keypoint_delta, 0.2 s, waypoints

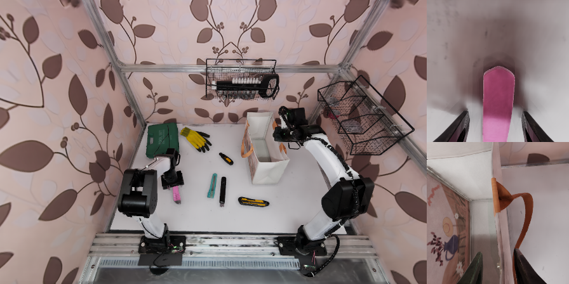R 319 664 573, -8 77 63, 100 9 1, 32. L -210 878 399, 1 100 -3, 96 0 28, 59. Camera 891, 0 78 62, 100 1 0

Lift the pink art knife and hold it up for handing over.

R501500500500500500500501500 L501496504442500489554500522
